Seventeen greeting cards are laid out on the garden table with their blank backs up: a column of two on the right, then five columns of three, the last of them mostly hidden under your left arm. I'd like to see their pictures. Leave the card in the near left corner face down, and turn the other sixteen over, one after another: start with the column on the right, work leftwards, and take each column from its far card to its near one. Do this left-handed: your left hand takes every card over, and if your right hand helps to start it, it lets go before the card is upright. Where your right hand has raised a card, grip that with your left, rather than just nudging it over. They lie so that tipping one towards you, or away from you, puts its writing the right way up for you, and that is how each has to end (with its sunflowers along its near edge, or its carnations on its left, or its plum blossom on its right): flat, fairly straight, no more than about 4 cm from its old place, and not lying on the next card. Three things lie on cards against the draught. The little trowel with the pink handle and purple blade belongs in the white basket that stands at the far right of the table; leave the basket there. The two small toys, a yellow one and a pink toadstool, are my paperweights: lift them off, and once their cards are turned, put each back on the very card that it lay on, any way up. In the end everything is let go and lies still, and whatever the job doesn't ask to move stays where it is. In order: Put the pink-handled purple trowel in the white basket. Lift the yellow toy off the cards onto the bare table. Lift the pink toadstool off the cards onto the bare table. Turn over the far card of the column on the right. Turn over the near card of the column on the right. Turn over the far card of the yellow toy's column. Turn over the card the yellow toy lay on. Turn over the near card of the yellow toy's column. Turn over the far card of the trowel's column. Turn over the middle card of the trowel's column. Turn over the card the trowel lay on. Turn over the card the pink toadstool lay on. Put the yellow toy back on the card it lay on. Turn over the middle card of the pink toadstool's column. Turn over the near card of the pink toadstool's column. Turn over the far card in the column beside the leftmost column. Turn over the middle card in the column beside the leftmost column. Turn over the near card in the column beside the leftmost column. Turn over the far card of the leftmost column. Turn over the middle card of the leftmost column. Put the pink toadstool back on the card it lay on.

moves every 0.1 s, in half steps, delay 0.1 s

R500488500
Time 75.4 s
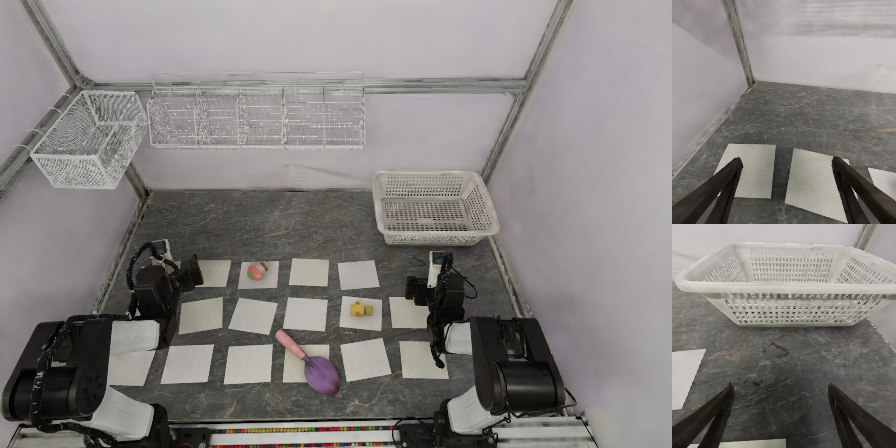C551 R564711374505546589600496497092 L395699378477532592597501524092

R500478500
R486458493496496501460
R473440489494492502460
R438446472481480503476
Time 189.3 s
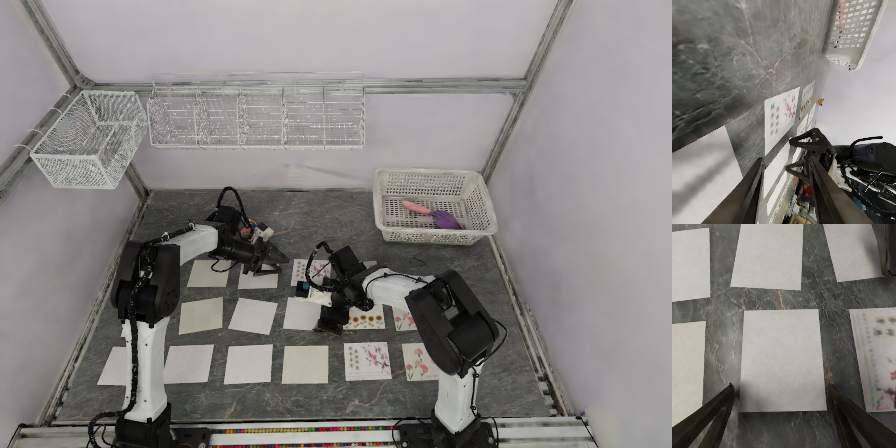C551 R490722351443582504508501600091 L465713382587549496549413506045

L503462508508500494500
L502480503
hold
L500508500
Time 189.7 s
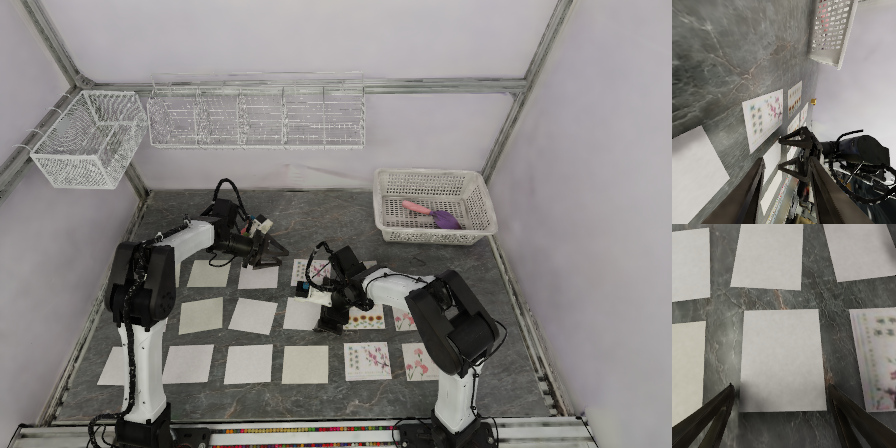C551 R490722351443582504508501600091 L465706384589546498546411501045

L500508500
L500508500
L500508500
L500508500
L500508500
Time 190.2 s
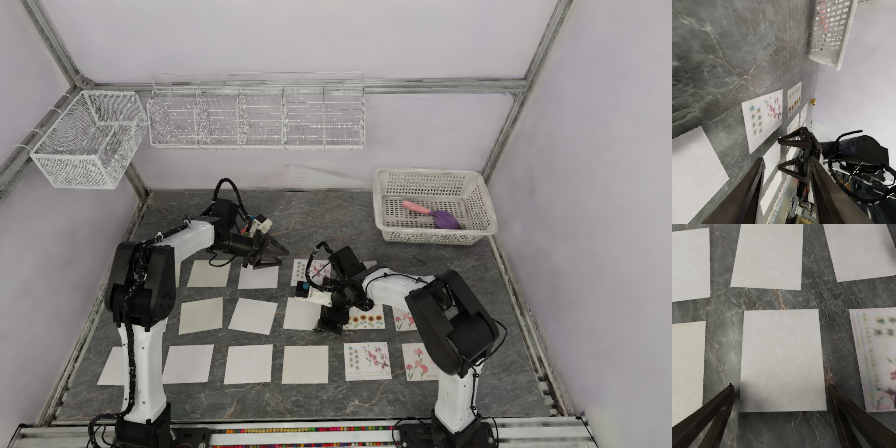C551 R490722351443582504508501600091 L466706384589546498546411501045

L499508498
L499508498
L499508498
L499508498
L499508498
L499508498
R498500501 L499508498
R499502503 L499508498
L499508498
R498502501 L499506498
R498502501 L499508498
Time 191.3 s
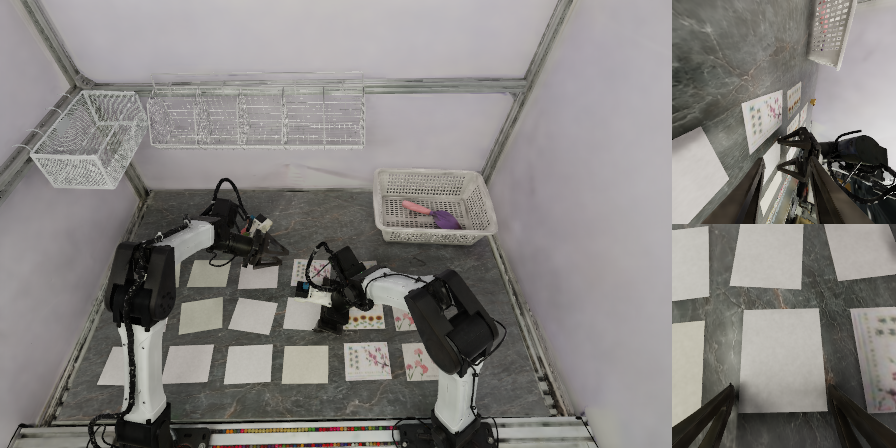C551 R490723351443582504508501600091 L466706384589546499546411501045

R500506500 L499506498
R500510500 L499506498
R502508499 L499506498
R502506496 L499504498
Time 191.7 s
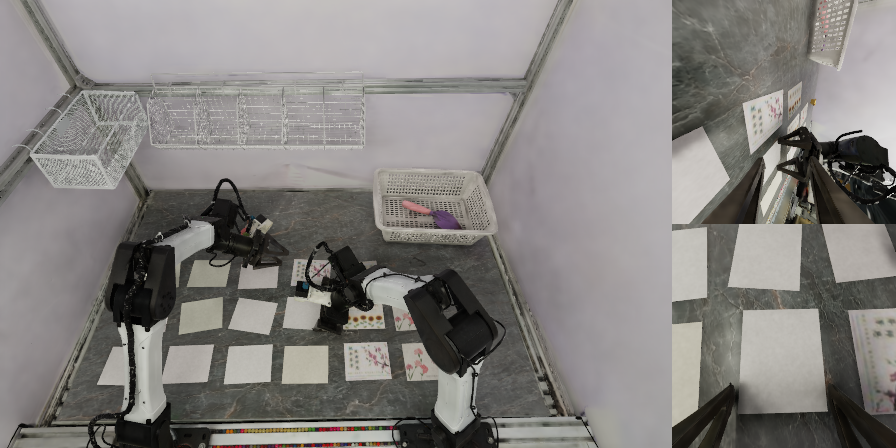C551 R490723352443582505508500600091 L465706384589546498546411502045

R504508495
R502508496
R502508496
R502506496
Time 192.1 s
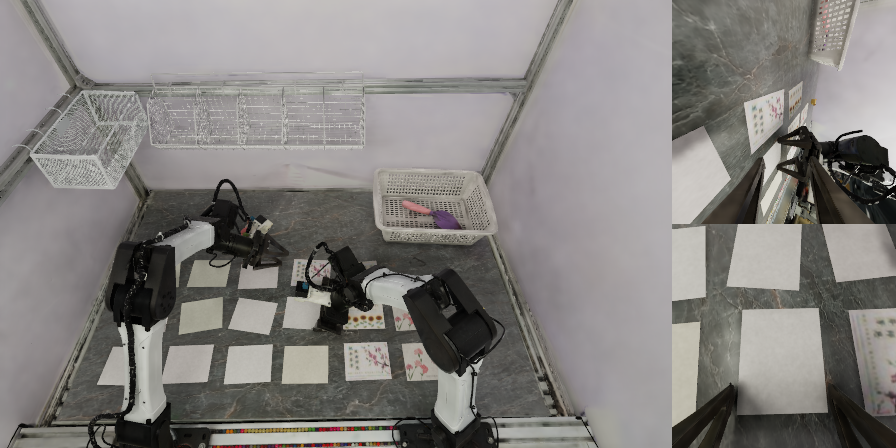C551 R490723352443582505508500600091 L465707384589546498546411502045

R502504496
R504504495
R502504496
R502504496
R504504495
R504504495
R504504495
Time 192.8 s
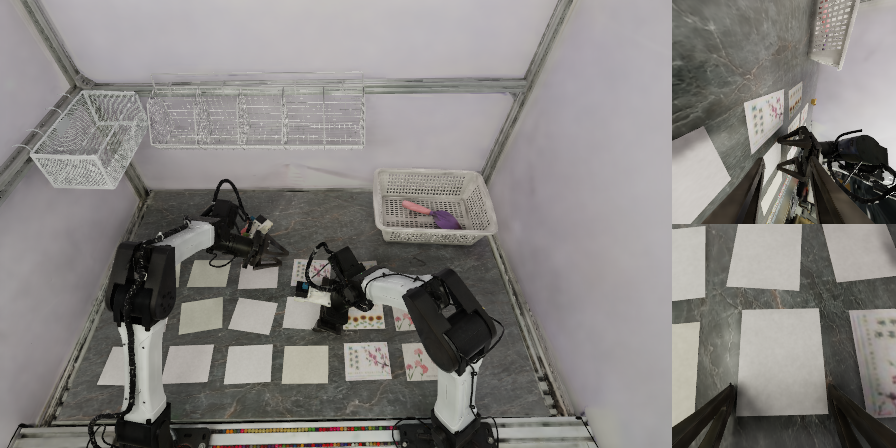C551 R489723352442582505508500600091 L465707384589546498546411502045

R504504495
R505504497
R505504497
R505504497
R505504497498500497494 L488496493514506500526
R505506497498500497494 L478492489529510500526
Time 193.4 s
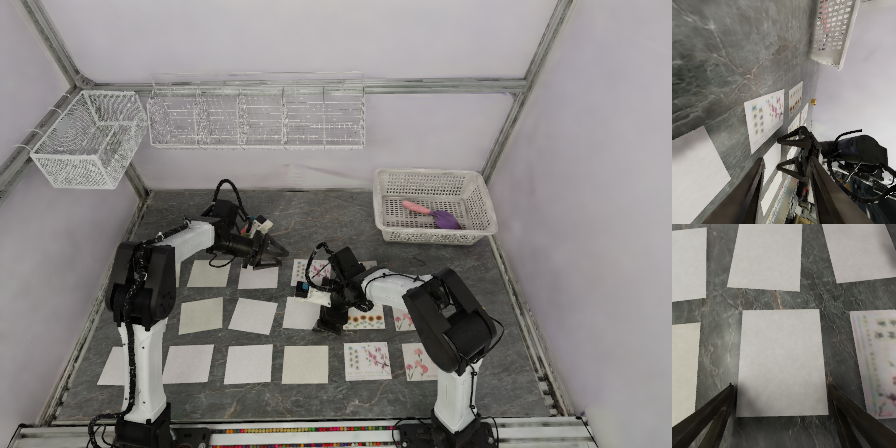C551 R489723352442581504508500600089 L465707384589546498546411501057

R505498497 L469484473565524497514
R503490498 L470468463598534494500
R504472499 L476446458634546491500
R506452501500498500500 L485428464659552489500
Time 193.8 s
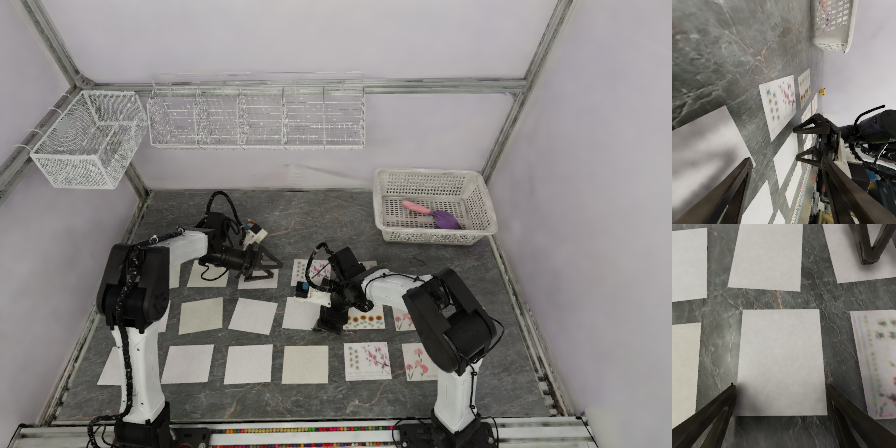C551 R489723351442582504508500600088 L459712375588547500545415472071

R511428505499488506500 L492428467674556489500
R510404510502478513500 L498434465677558491500
R507390522505466525500 L505440465681556493500
R508384519505458533500 L511440466682554495500
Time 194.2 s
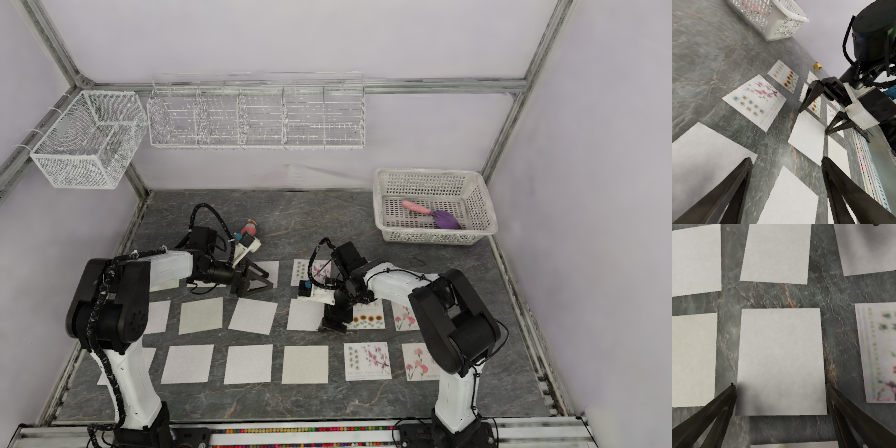C551 R493719351445583498503505600088 L457708367591542507529450418071

R503400508505460533500 L518442466684552496500
R498418497503464529500 L524440467686550497500
R490444490502474521500 L531442464687548499500
R486458493501482516500 L537442463687546501500
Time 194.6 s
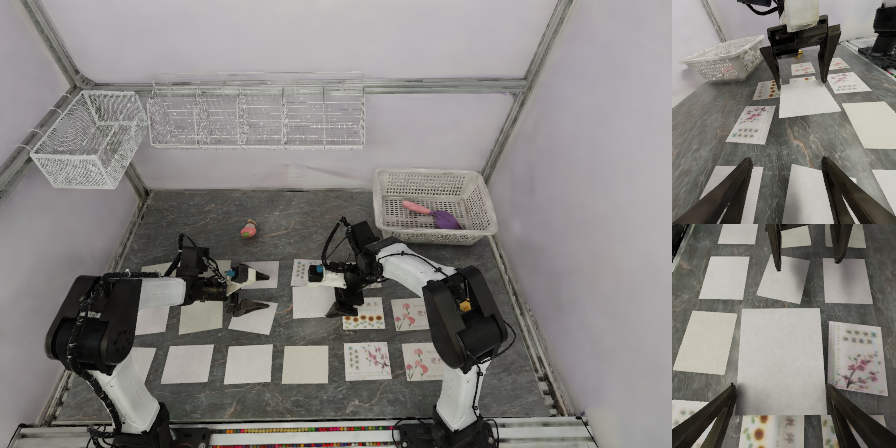C551 R496708354437577490487503599088 L458707358593532516505533406071

R483466497503488515500 L548442460685544502500
R483470504503492515500 L552442462681540503500
R481470508503494515500 L554444476655532501500
R482470510503496512500 L555446489633524499500
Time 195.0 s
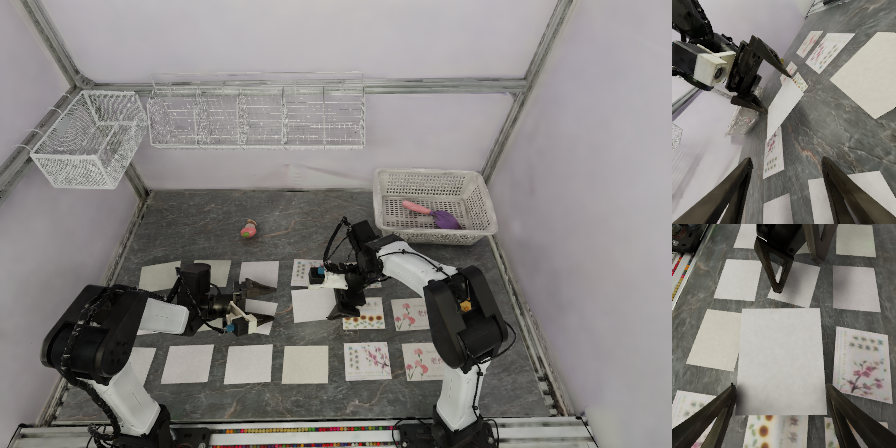C551 R496707352437576487483503599088 L463705349596523516488585448071

R485476510502498511500 L563456508593512498500
R490484507503498508500 L568472514558506497500
R497494502 L557480517532500498479
L546478522522498497479
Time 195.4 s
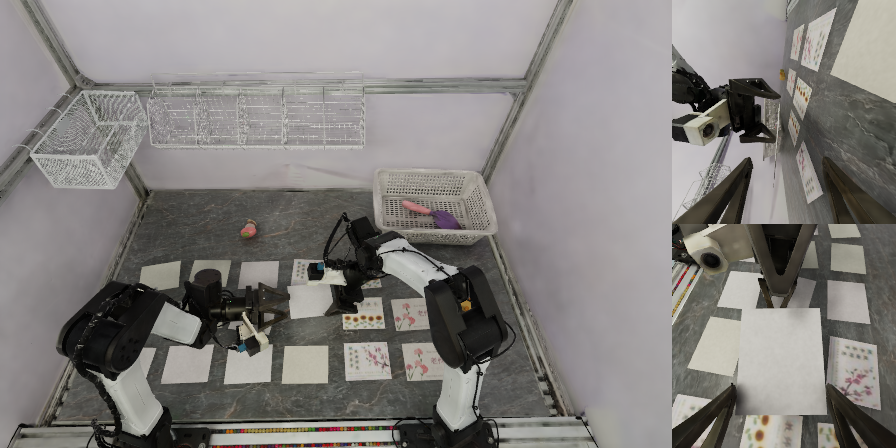C551 R494704353433573487482501598088 L473703347597517515484598487066

L528472524518496495488
L518474519514496495500
L512478514509498496500
L511478509507500496500
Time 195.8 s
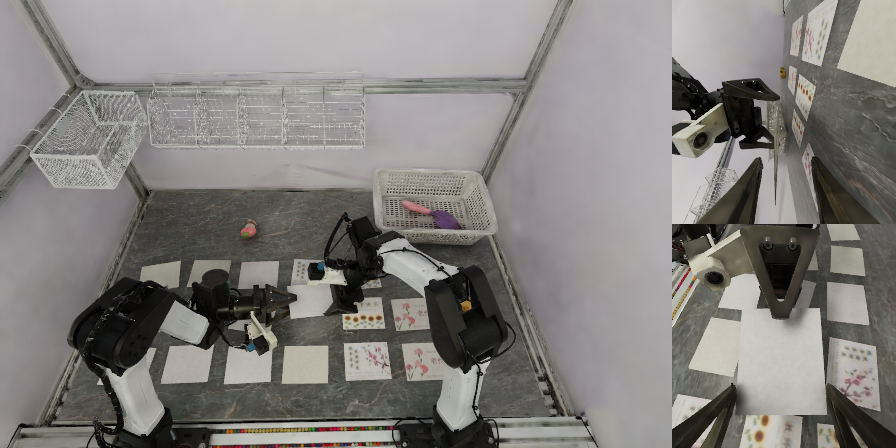C551 R494704353433573487481501598088 L476703349597517517484598493050

L512478507507500496500
L512478507507500496500
L509480506505500497500
L506484505
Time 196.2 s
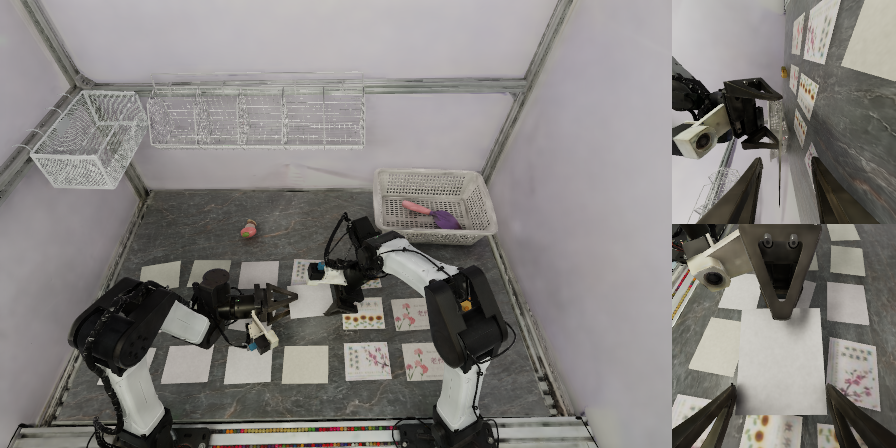C551 R494704353433573487481501598088 L477702350597516517485599495050

L502490503
L503492501
L502494499
L500494500
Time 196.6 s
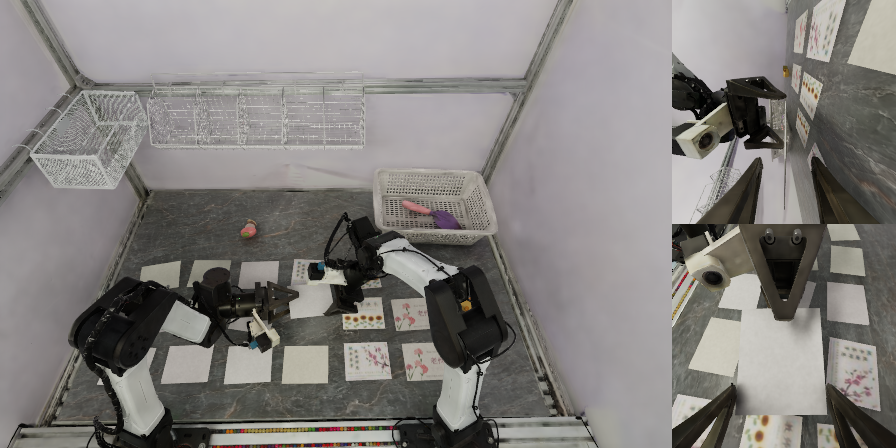C551 R494704353433573487481501598088 L477701350597515518486599495050

L500494500
L500494500
L500496500
hold
hold
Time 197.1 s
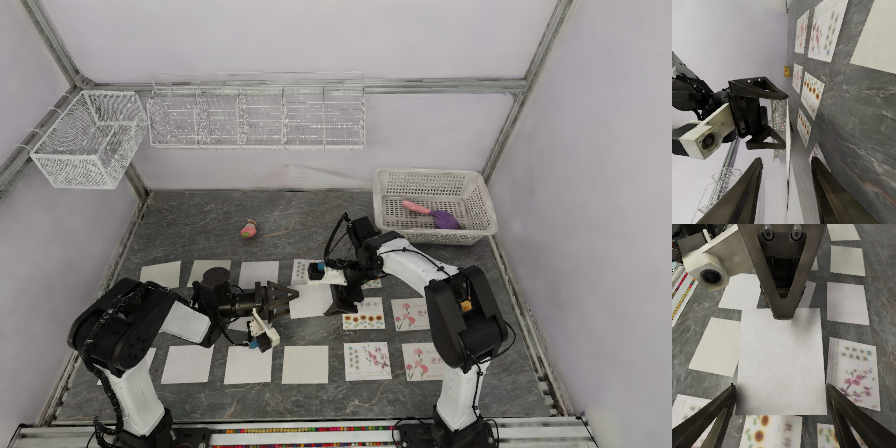C551 R494704353433573487481501598088 L477700350597515518486599495050

hold
L500500500500500500460
L500500500500500500460
L500500500500500500469
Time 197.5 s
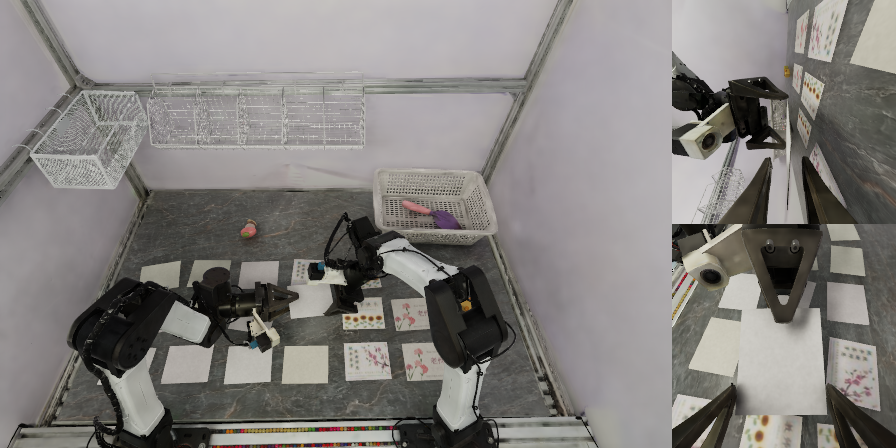C551 R494704353433573487481501598088 L477700350597515518486599495011

L500500500500500500489
hold
hold
hold
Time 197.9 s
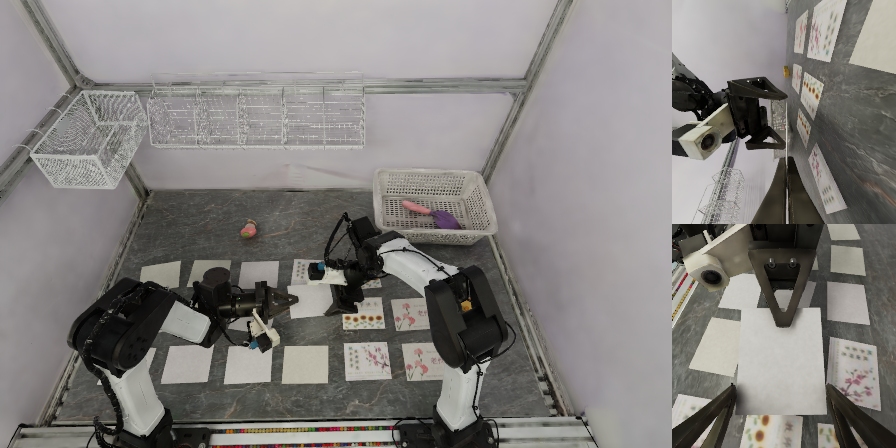C551 R494704353433573486482501598088 L477701350597515518486599496002

R500500500500500500504
hold
hold
hold
hold
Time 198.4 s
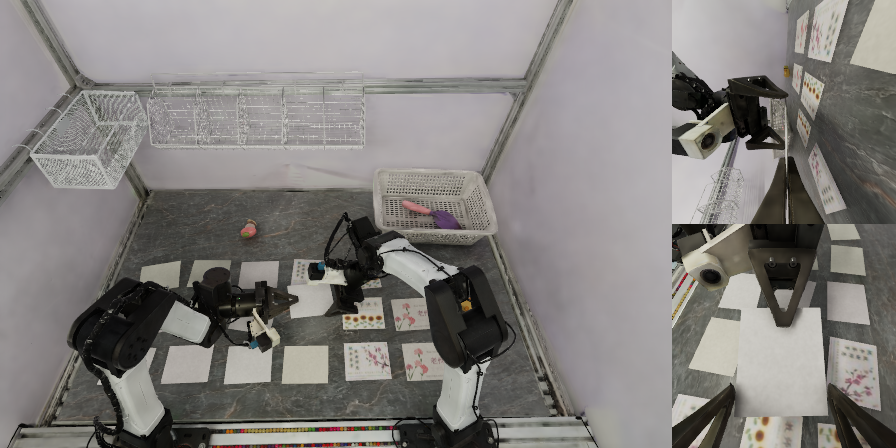C551 R494704353433573486482501598091 L477700350597515518486599495002

hold
R507492503
R514484503
R544474509501504497500
R570462511501506494500
R583464504503508493500 L499500498484498498499
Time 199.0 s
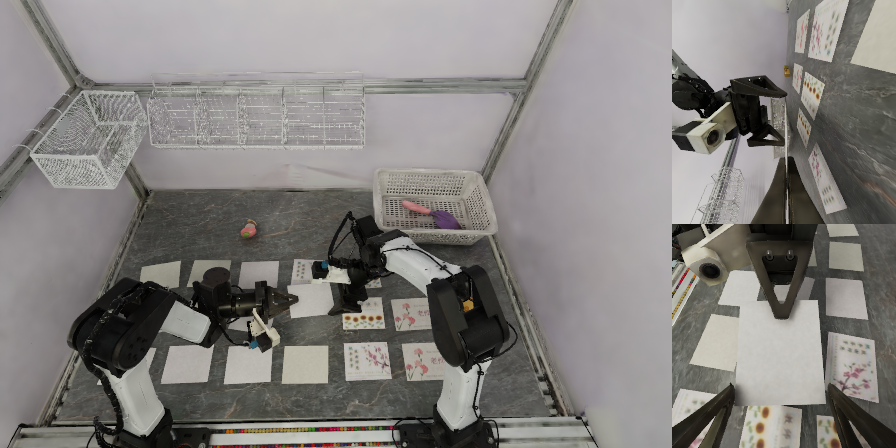C551 R500704355434574487484503599091 L477700350597515518486599495002

R580464494505506494500 L497500499470496499499
R551474468504502495500 L497500499430490497499
R526490446501500494500 L497504499395486494499
R508500434498502494500 L496508501361478495499
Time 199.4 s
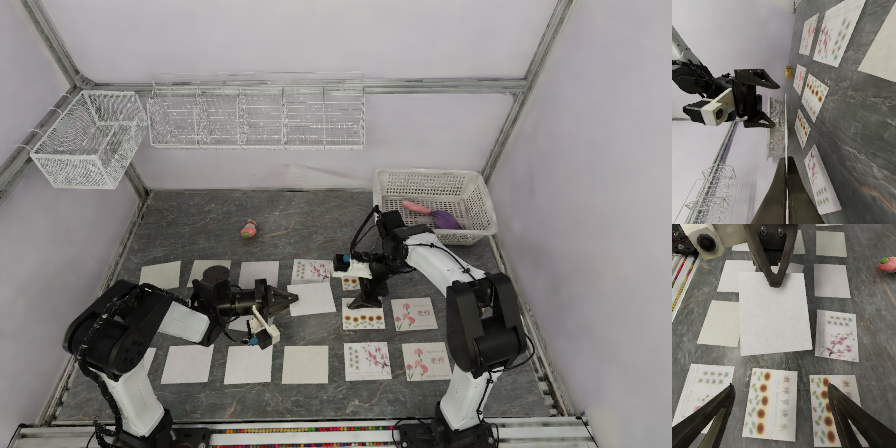C551 R510700354435576492490501599091 L477698351597516518489596474002

R499500435499502496500 L494516499340474495499
R494498441502504496500 L492516496328468496499
R494496448504506495500 L491516494322464498499
R494498451502508496500 L490516492319460500499
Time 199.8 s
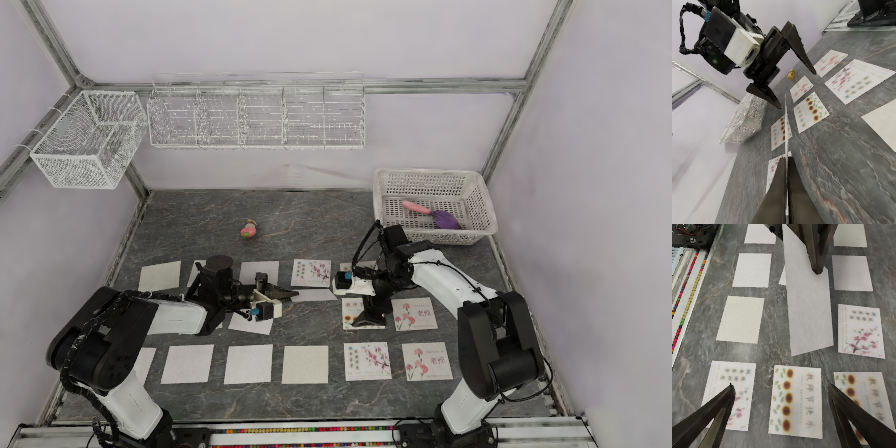C551 R511702344438578492490502599091 L478696352596524515499555417002

R494500451502508496500 L488516493319456500499
R495502450502508496500 L487524495318452503499
R495502450502510496500 L486532493319450504499
R494500451502510496500 L484532494321446508499
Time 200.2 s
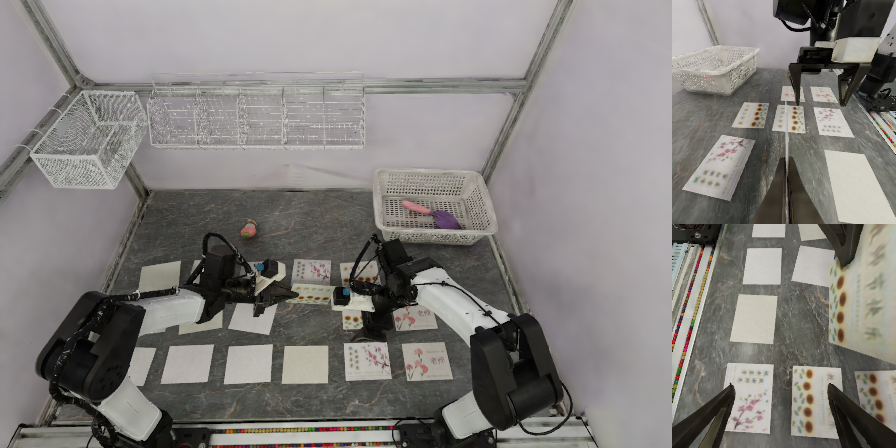C551 R511703336439579493492502600091 L477696352594532510515487402002

R494502451502510496500 L484532494323444509499
R495502453502510496500 L485538496329442512499
R496504452502510496500 L487544495336444515499
R487506456502510496500 L486568493365452514499
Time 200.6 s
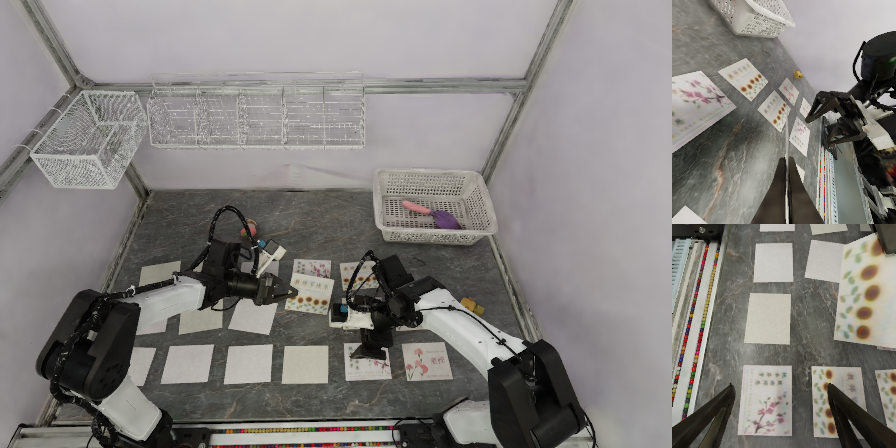C551 R510704327441581495495502600091 L477696353592540504536424445002

R476508458502510496500 L486586493392462513499
R444516470501510497500 L487594492429474509499
R416524482502510499500 L488594493457484508499
R402536499501510502500 L489572495477490506499
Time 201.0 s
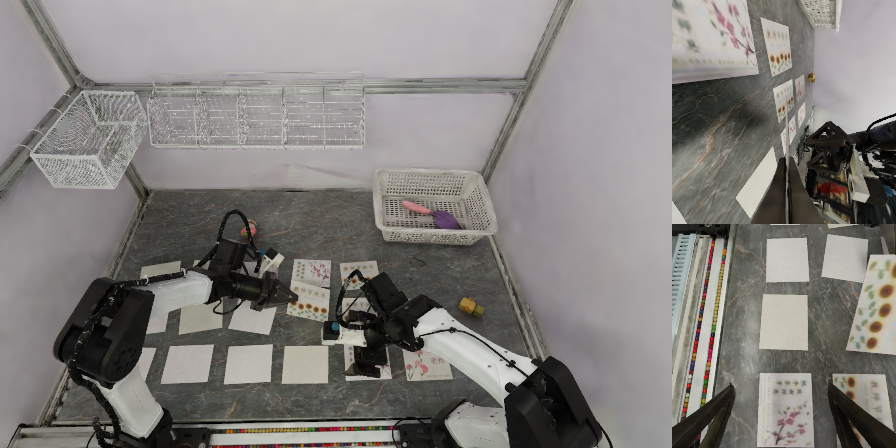C551 R505706319444583496495502600091 L476705352589545498545411493002

R405548509502512503500 L491554497488494503499
R433542519503514505500 L491536501493496504499
R456530518506512505500 L490530500495496503499
R475520517507510507500 L491530497493496504540
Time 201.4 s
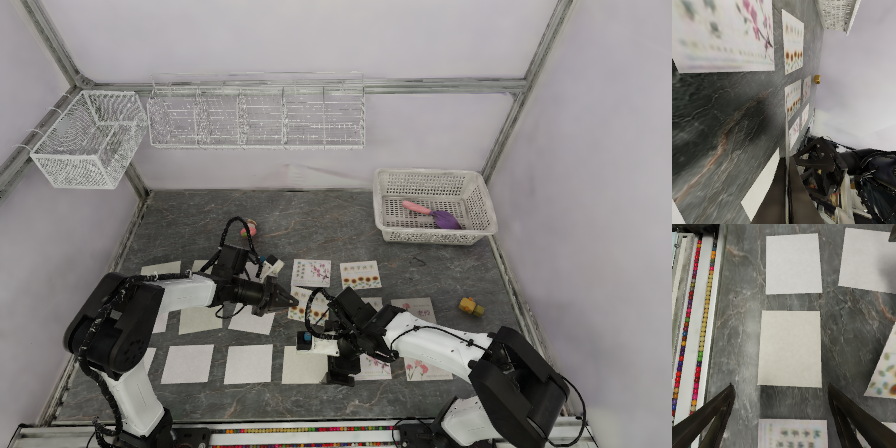C551 R494714318446584495496504600091 L476709352589545498545411498002

R482518512506506505500 L491530497493498504540
R487518506503504505500 L489532495492498506531
R488514503503502505500 L489532495492498506506
R489506502 L491528494493498504500
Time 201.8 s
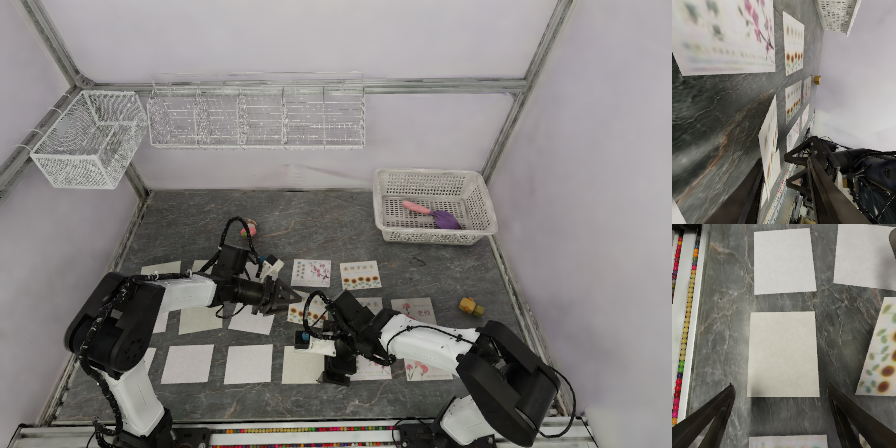C551 R493718319445583498499502600091 L476710352589545498545411499044

R489502502 L493518493
R491500501 L497510495
R493500500
R493502497
